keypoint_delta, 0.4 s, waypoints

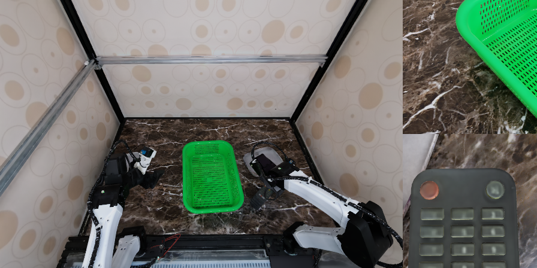R 339 759 366, 43 82 39, 66 1 -75, 47. L -185 655 373, 44 57 69, 84 1 -55, 74. Camera 881, 1 76 65, 100 -1 0

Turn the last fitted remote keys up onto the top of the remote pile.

R499509501529500467469499535 L500500500504500497496500503
